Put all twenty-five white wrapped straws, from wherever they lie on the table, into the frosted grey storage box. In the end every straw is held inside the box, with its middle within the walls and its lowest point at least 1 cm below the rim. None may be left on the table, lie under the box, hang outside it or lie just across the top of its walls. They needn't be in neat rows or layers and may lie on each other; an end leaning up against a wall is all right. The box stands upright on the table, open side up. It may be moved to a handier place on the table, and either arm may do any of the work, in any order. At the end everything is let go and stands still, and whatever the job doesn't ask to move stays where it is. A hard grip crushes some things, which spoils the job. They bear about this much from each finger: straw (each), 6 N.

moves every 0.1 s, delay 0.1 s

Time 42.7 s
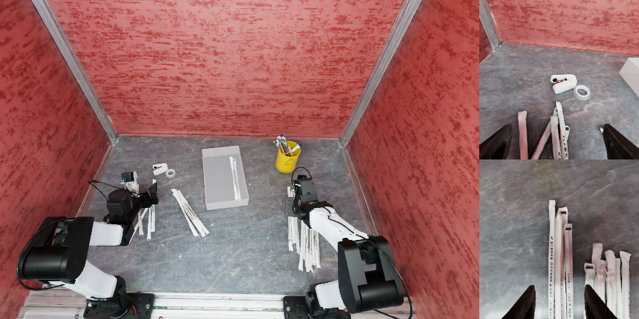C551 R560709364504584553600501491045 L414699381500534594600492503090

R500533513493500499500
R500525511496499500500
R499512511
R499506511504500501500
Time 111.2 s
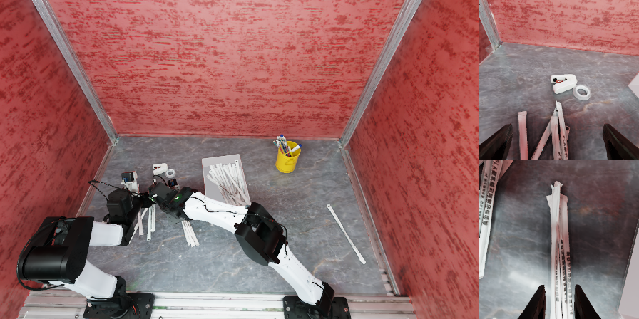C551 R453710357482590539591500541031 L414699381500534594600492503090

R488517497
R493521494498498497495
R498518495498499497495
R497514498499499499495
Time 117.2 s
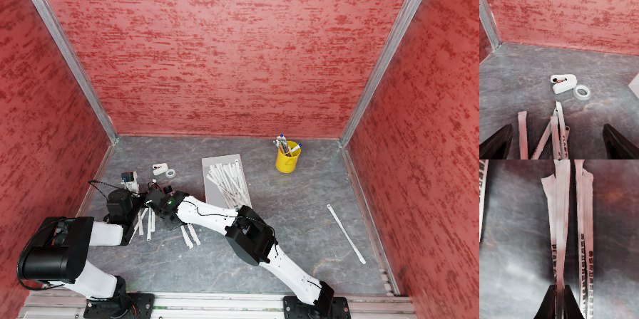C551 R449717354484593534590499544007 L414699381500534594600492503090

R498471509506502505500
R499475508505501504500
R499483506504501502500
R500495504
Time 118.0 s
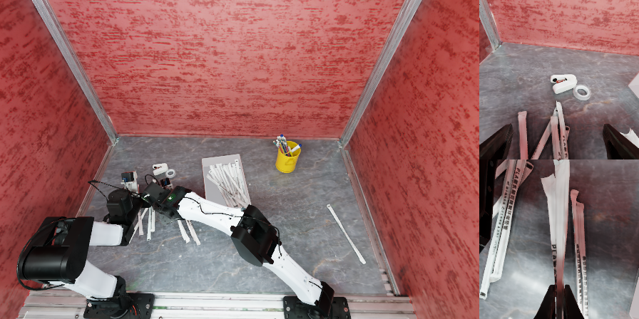C551 R447708357480590540591501542007 L414699381500534594600492503090

R501507499
R501507499
R501507499
R501507499
R501507499
R503491501499501499500
R506475503499503499500
R514469512499505499500
R523469521499507499500
R534478527498509497500
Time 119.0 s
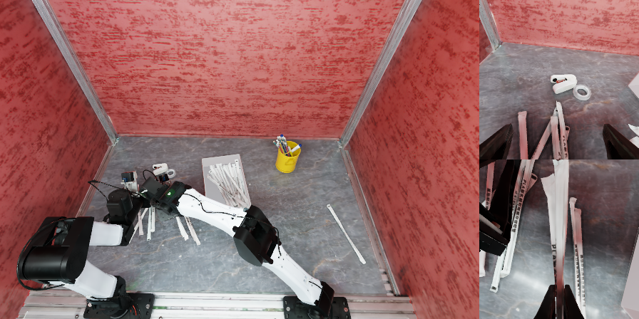C551 R448700358481590540591501541007 L414699381500534594600492503090

R530486522498507497500
R528487522499506499500
R528489522500505500500
R532488526500506501500
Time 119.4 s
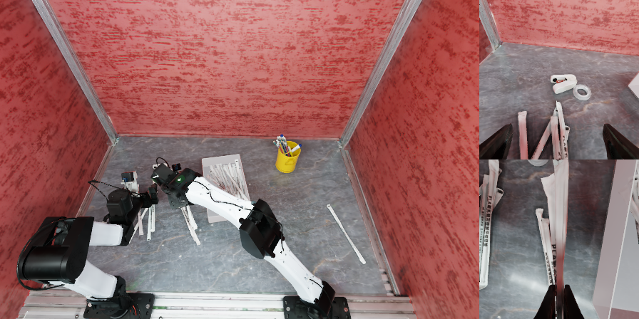C551 R458700366488591539594498533007 L414699381500534594600492503090

R526485522501505502500
R525479527502505504500
R525478528502504504500
R527480529502504504500
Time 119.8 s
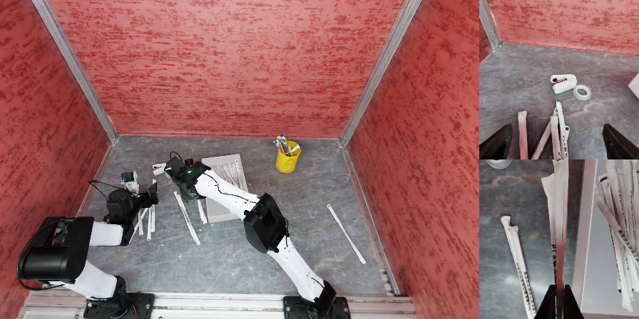C551 R468701374493592539596496526007 L414699381500534594600492503090

R523482523501503504500
R522490522501504504500
R520496521501504504500
R522502523501504504500
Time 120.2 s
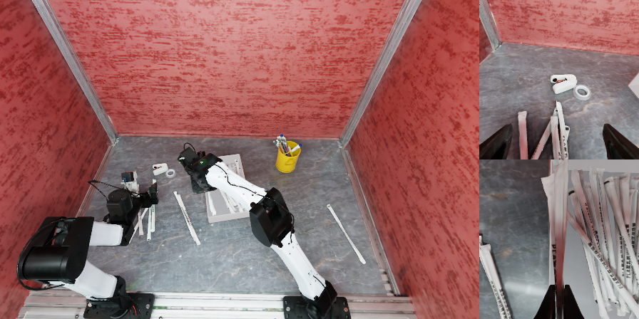C551 R477703382497592538598495520007 L414699381500534594600492503090

R516497519502503505500
R511505516503501505500
R504513512503499505500
R499511508503498506500
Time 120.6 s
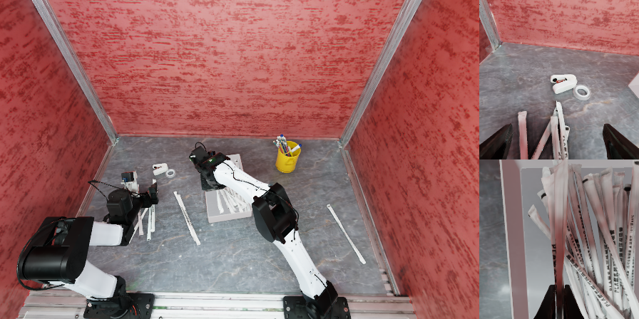C551 R485711386500593537599494516007 L414699381500534594600492503090

R494507507504498506500
R493505508504499507500
R493499508504499506514
R495494507503499505514
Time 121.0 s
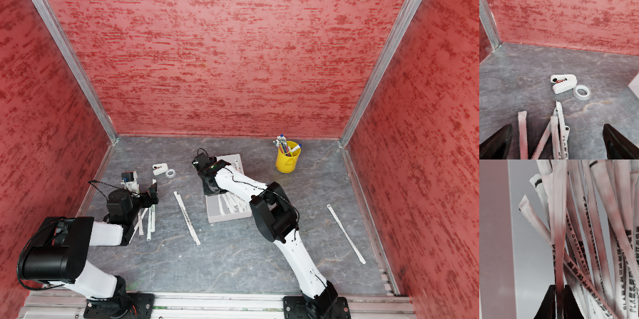C551 R484717387498592538598495517011 L414699381500534594600492503090

R496491505502500505509
R497491504501500504500
R498492503501500504500
R498492502501500504500
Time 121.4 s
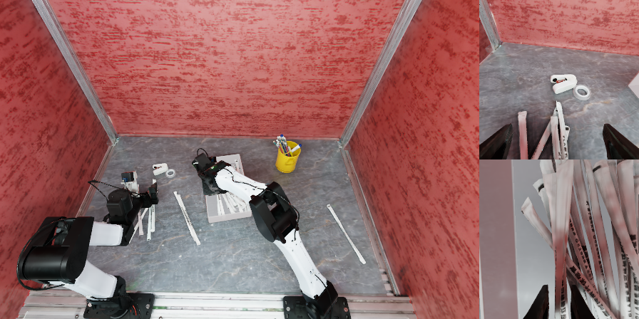C551 R484717388497592539598496517019 L414699381500534594600492503090

R499476502501500503500
R499460501
R498439501
R497423501502499502500
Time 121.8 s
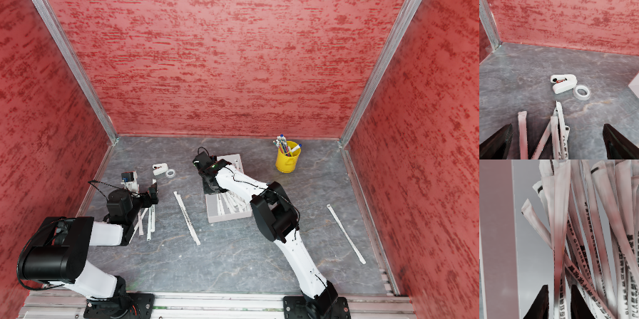C551 R483712388496592539599498517019 L414699381500534594600492503090

R501439499
R505465494
R509493490496500497500
R508503491496500496500
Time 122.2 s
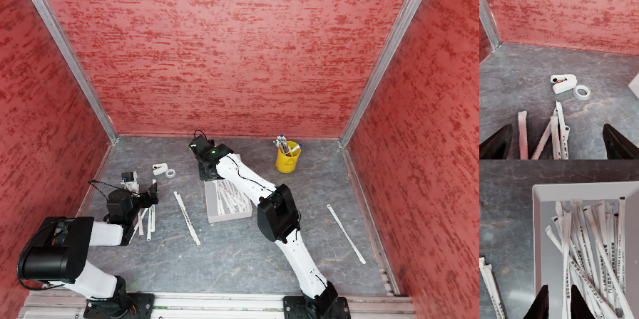C551 R482696390493590542599500517019 L414699381500534594600492503090

R505501495497500498500
R503501497
R502500498
hold
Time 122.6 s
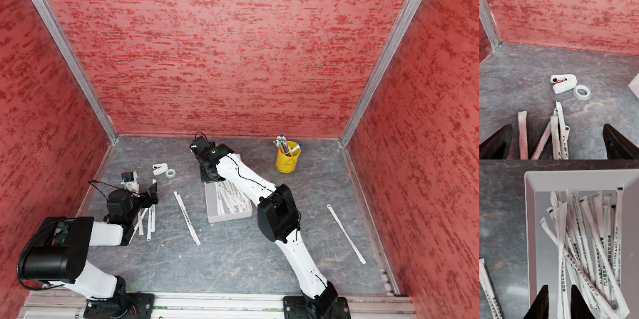C551 R483697388495592539599498517019 L414699381500534594600492503090

R499498501
R498498502
R498498502
hold
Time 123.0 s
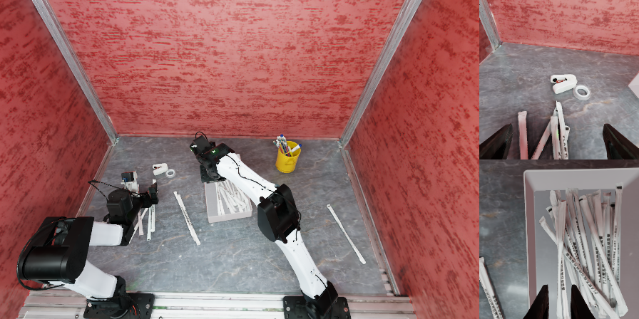C551 R483696388494592540599499517019 L414699381500534594600492503090

R500502500
R501504499
R501504499
R483510479497494499500
R449521433490482497500
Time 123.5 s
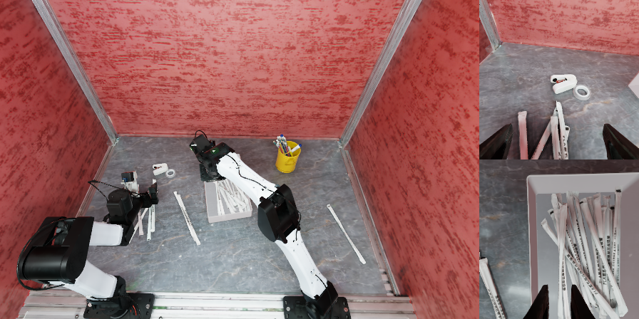C551 R483696388494592540599499517019 L414699381500534594600492503090

R424531387484472494500
R432525399486475495500
R451526409487479494500
R486522456491491494500
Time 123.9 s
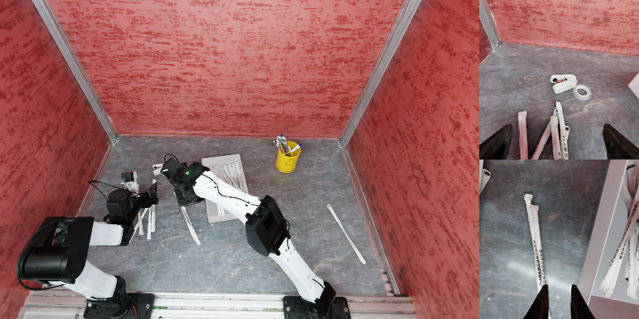C551 R458700357485595527589501545019 L414699381500534594600492503090

R507518490494499495500
R509515499496501495500
R506514498497501496500
R504514496498500496500
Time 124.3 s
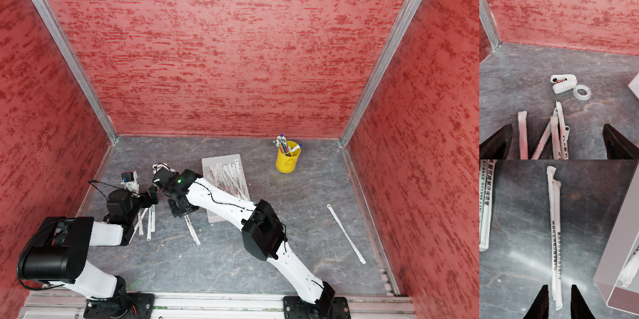C551 R459701355487596524589501545019 L414699381500534594600492503090

R503512496498500497500
R502511496498500497500
R501508496
R501505497
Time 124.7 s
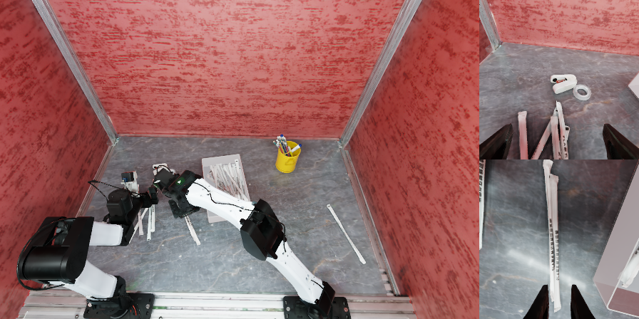C551 R460704355490597522589499545019 L414699381500534594600492503090

hold
R500497500
R500497500
R500497500
R500497500
R500497500
R500497500
R500498500
R500498501
R500498501
R492509506501500501516
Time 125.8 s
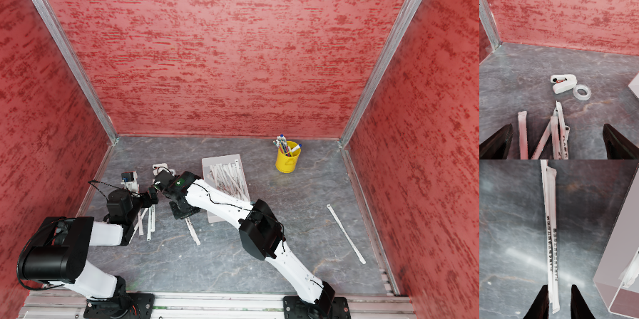C551 R460705355491597522589499545019 L414699381500534594600492503090

R483520512501500501516
R481524514501500501509
R482535514
R487540510
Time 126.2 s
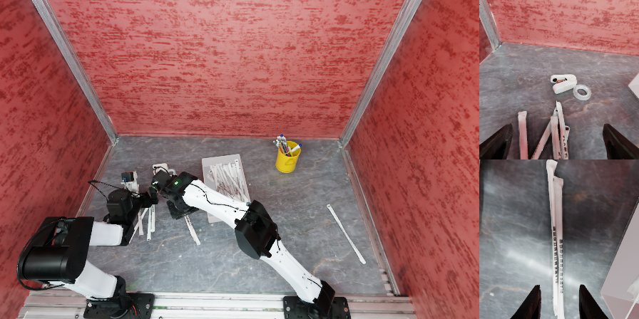C551 R456710357490597522589499545035 L414699381500534594600492503090

R489533509
R489525508
R491516507502499503500
R494515505
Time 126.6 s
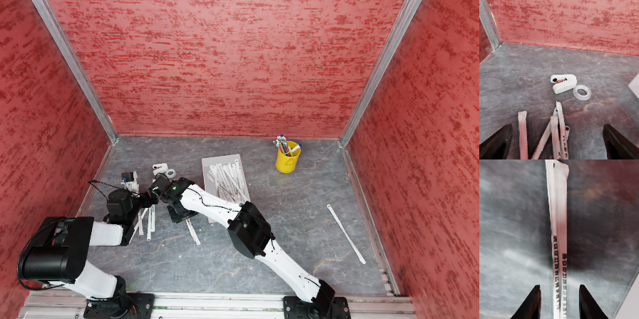C551 R455718358491597521589498545035 L414699381500534594600492503090

R496514503
R496512503
R496510503
R496509503
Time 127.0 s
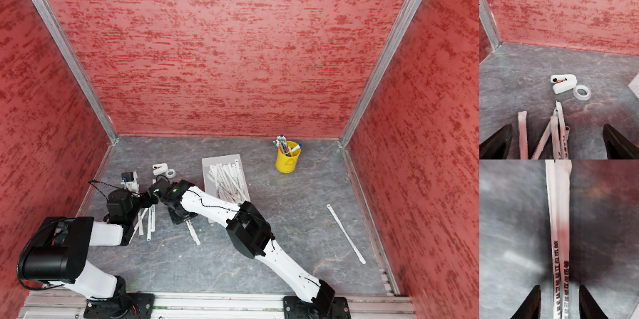C551 R455721358491597521589498545035 L414699381500534594600492503090

R497508503
R497505503
R497505503500500500495
R497505503500500501495
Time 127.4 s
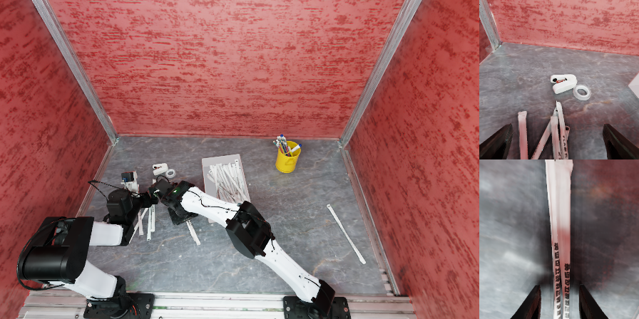C551 R455722358491597521589498545034 L414699381500534594600492503090

R497505503500500501495
R497505502500499500495
R498505502500500500495
R499505502500500500495
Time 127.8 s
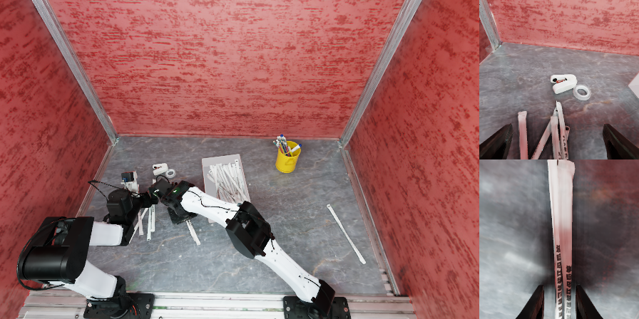C551 R454722359490597522589499545027 L414699381500534594600492503090

R501505500500500499495
R501505500500500499495
R501505499499500499495
R501505499499500499495
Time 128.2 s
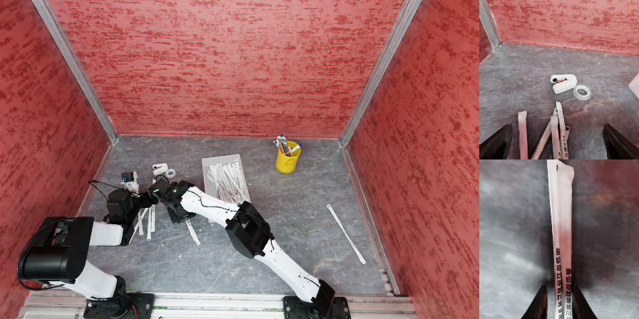C551 R454722359490597523589499545021 L414699381500534594600492503090

R501505499499500499495
R501505499499500499495
R501504499499500499495
R501504498499499499495
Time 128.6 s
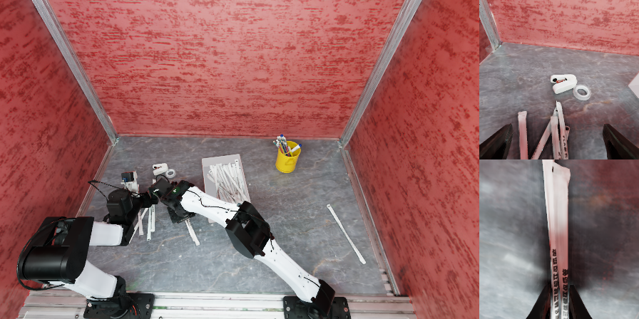C551 R454722360490597523589498545015 L414699381500534594600492503090

R501504498499500500495
R501504498499500500495
R501504498499499499509
R500498499500499500500
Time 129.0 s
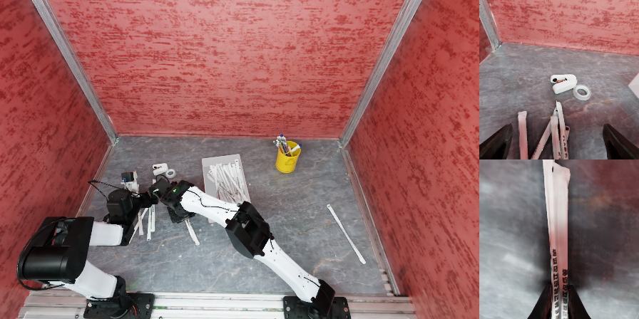C551 R454722360490597523589498545014 L414699381500534594600492503090

R500492499500500501500
R499486500501500502500
R498480500502500503500
R498465500502500503500
R498451500502500503500
R498451501502499503500
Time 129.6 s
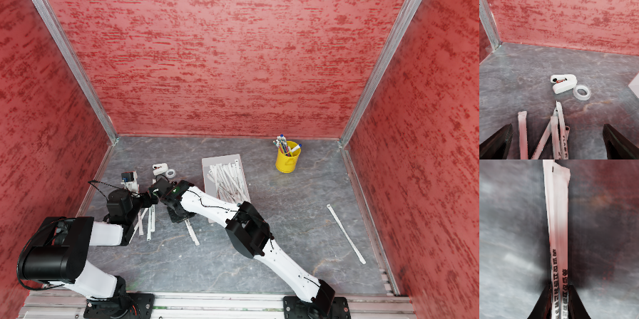C551 R453719359489597522589499545014 L414699381500534594600492503090

R500461501502500502500
R505478498
R507485497
R504485499
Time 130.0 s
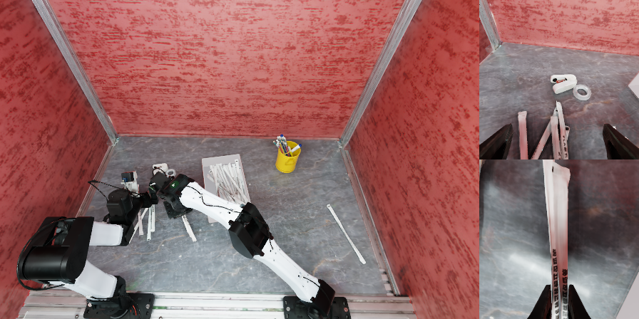C551 R452714360488597523589501546014 L414699381500534594600492503090

R502482501
R500482502502500502500
R499483502503500503500
R499486502502500502500
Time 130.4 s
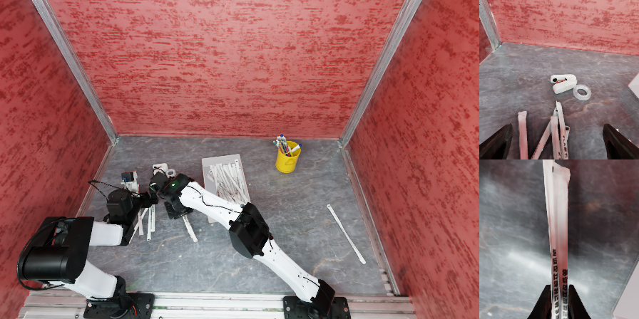C551 R453713359489597522589500546014 L414699381500534594600492503090

R500487502
R499487502502500502500
R499488502502500502500
R499490502
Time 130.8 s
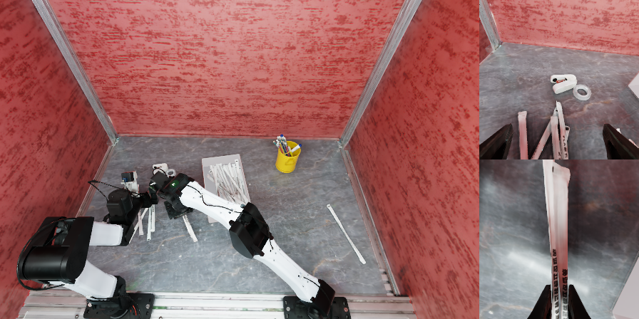C551 R453712359488597522589501546014 L414699381500534594600492503090

R500493502
hold
R501503501
R501503501
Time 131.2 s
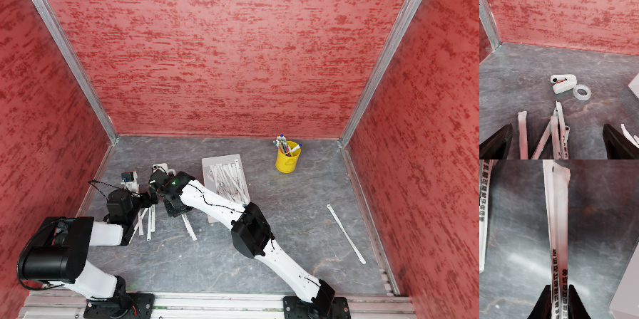C551 R453709360487596524589501546014 L414699381500534594600492503090

R501503501
R501503500
R501503500
R501503500
R500503500
R500503500
R500503500
R506490498500502501500
R512478495500503502500
R522470503500505503500
R526462514501507506500
R525465521502507508500
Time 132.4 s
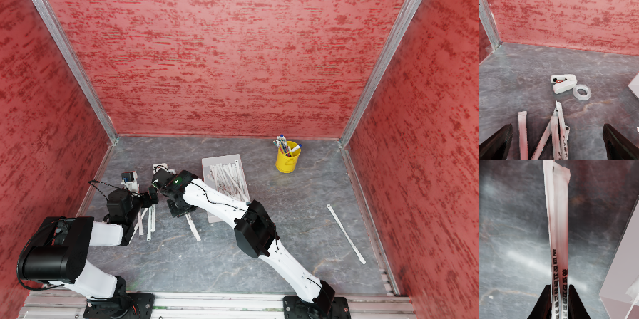C551 R459704360488596524590500543014 L414699381500534594600492503090

R525479527500507507500
R522492528499506506500
R519499529499504506500
R520502529499503506500
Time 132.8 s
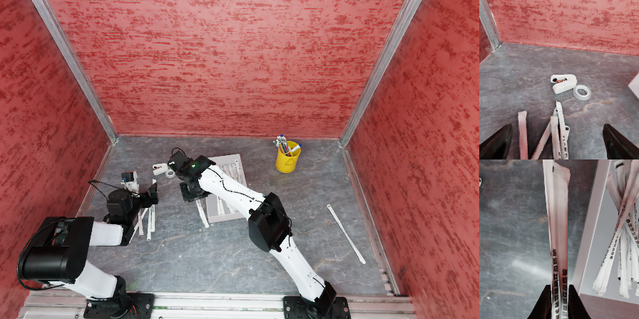C551 R469699371487596526594504534014 L414699381500534594600492503090

R519499530499503507500
R517495532501503508500
R515500531501503508500
R514508529501502508500
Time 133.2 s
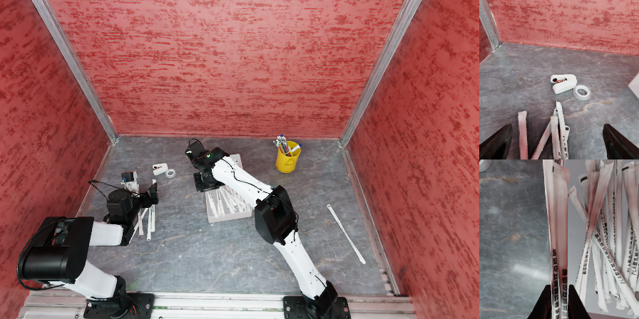C551 R478700382485595527596507527014 L414699381500534594600492503090

R511514525501501507500
R506524518500500506500
R499530514501498506500
R493531507501497505500
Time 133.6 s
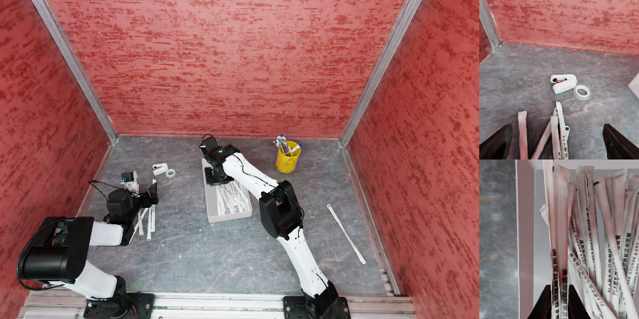C551 R485707389485595528597509523014 L414699381500534594600492503090

R491529503501497504500
R489518502501498504515
R490512502501498504515
R491509500500498503509
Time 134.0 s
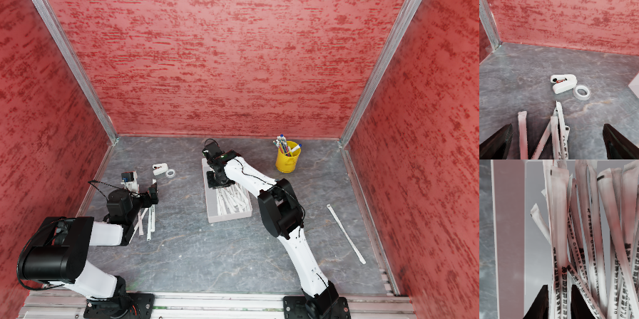C551 R484712390482594529596510525028 L414699381500534594600492503090

R493510498499498503500
R494510497498498502500
R494510496498498502500
R495493497
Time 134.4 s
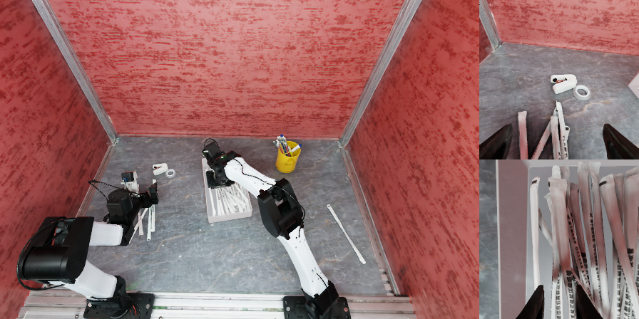C551 R484712390481594529596512525028 L414699381500534594600492503090

R496478497
R498458497
R498442499
R500459496
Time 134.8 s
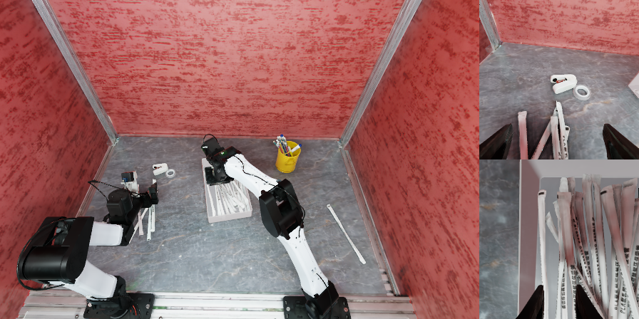C551 R482700392478592531595514526028 L414699381500534594600492503090

R504485492496500497500
R508512488492500494500
R507516489493500495500
R503511494495500497500
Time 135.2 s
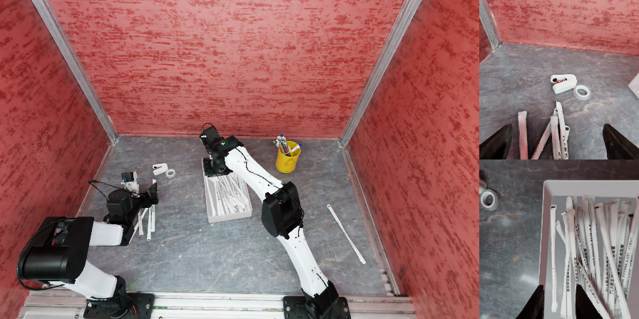C551 R482695391479593530596513526028 L414699381500534594600492503090

R502506496497500498500
R501505498
R500503499
hold
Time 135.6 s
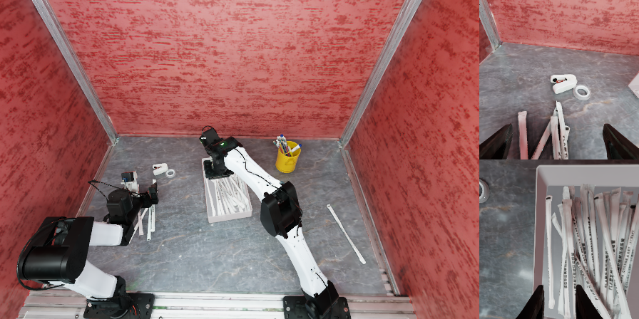C551 R483697390481594527596512526028 L414699381500534594600492503090

R499498501
R499498501
R499499501
hold
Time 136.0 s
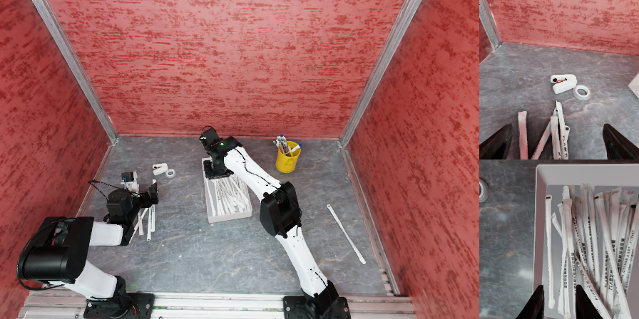C551 R483697390481594527596512526028 L414699381500534594600492503090

hold
R504500502
R516499507501500499500
R536498515501500498500
R562497522501500496500
R586488527502500496500
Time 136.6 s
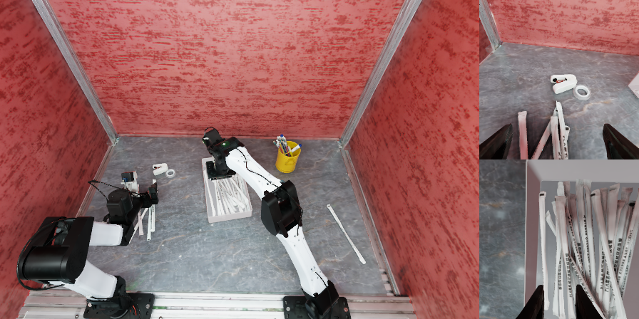C551 R490702392483596523596510525028 L414699381500534594600492503090

R603477526504498497500
R613471519505496497500
R620474507505494497500
R623481492504493496500
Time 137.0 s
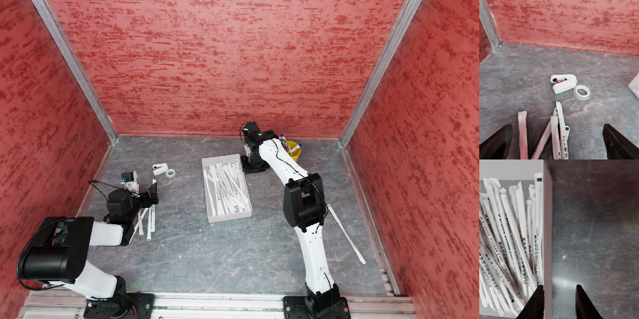C551 R528699398489597523598506521028 L414699381500534594600492503090

R623488476502492496500
R618491463502491496500
R610493451503490497500
R599496440504490498500
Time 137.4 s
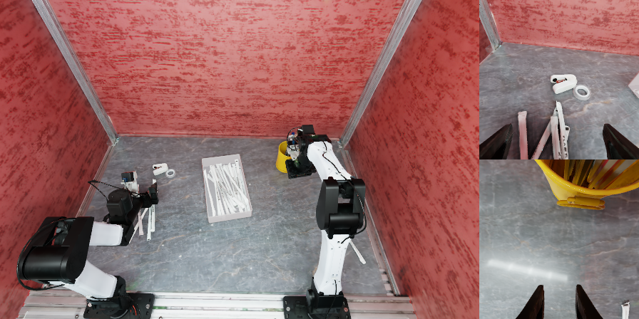C551 R571700387493598519598503520028 L414699381500534594600492503090

R584498433504489498500
R569500431505489499500
R553503432505489499500
R539505435505490499500
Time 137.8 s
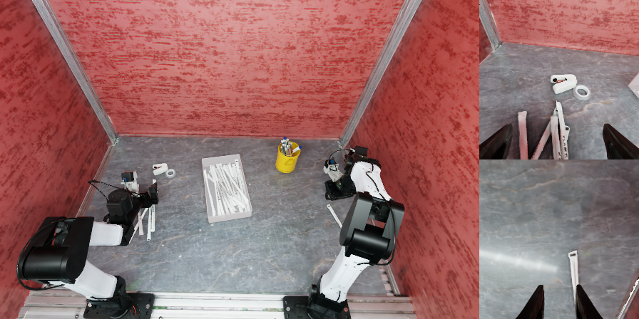C551 R598702364493598519598503522028 L414699381500534594600492503090

R527505442505490499500
R516504452505491499500
R509502464505492500500
R502500477504493500500
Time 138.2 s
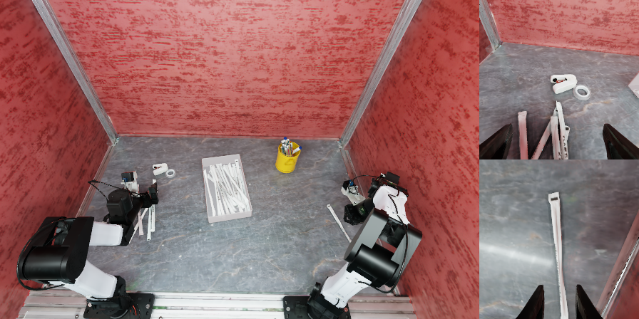C551 R607705346493598520597502526028 L414699381500534594600492503090

R498498489504495500500
R495497495503496500500
R494497496503497501500
R494497496503499501500
